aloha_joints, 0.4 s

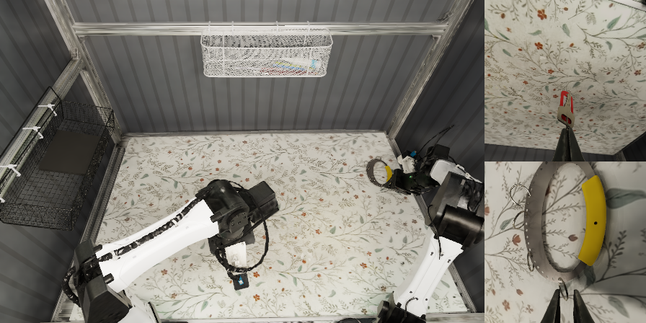R joints -29 127 93 -40 -25 -11, 453 -472 27, 42 26 -87, -17 -92 -36, 14. L joints -58 89 89 -86 -10 110, 173 89 203, 16 4 -99, -22 98 1, 2. Camera -121 56 884, 63 0 -77, -2 -100 -1
[-1.008, 1.553, 1.545, -1.505, -0.167, 1.919, 0.02, -0.512, 2.214, 1.624, -0.706, -0.442, -0.191, 0.15]

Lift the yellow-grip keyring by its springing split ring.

[-1.008, 1.553, 1.545, -1.505, -0.167, 1.919, 0.00, -0.514, 2.208, 1.614, -0.695, -0.446, -0.192, 0.00]
